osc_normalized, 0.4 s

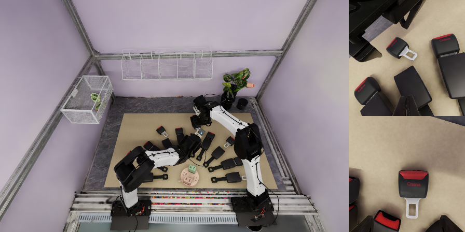R 456 -81 85, 28 13 -95, 24 -97 -6, 76. L 341 -37 93, 75 -34 -56, -58 -75 -32, 0. Camera -111 69 912, 61 0 -79, -3 -100 -2

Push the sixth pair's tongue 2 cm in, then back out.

[0.041, 0.020, -0.065, -0.008, 0.011, 0.001, -0.64, 0.010, -0.008, -0.061, 0.019, 0.013, 0.004, 1.00]
